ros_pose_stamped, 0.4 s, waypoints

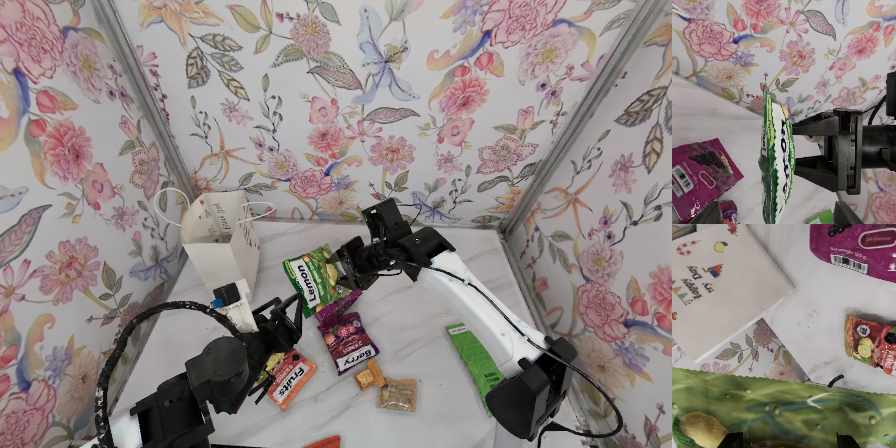R 350 48 267, 16 73 -67, -60 -47 -65, 44. L 239 129 319, 93 -34 -13, -17 -74 65, 64. Camera -44 23 834, 69 3 -72, 5 -100 0
right_pose: {position: {x: 0.3500, y: 0.0481, z: 0.2665}, orientation: {x: -0.855, y: 0.323, z: 0.059, w: 0.402}}
right_gripper: {position: 0.0437}
left_pose: {position: {x: 0.2394, y: 0.1288, z: 0.3194}, orientation: {x: 0.737, y: 0.140, z: 0.569, w: 0.336}}
left_gripper: {position: 0.0636}

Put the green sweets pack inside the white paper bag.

right_pose: {position: {x: 0.3512, y: 0.0478, z: 0.2649}, orientation: {x: -0.856, y: 0.322, z: 0.059, w: 0.399}}
right_gripper: {position: 0.0413}
left_pose: {position: {x: 0.2497, y: 0.1233, z: 0.3154}, orientation: {x: 0.751, y: 0.133, z: 0.552, w: 0.338}}
left_gripper: {position: 0.0640}
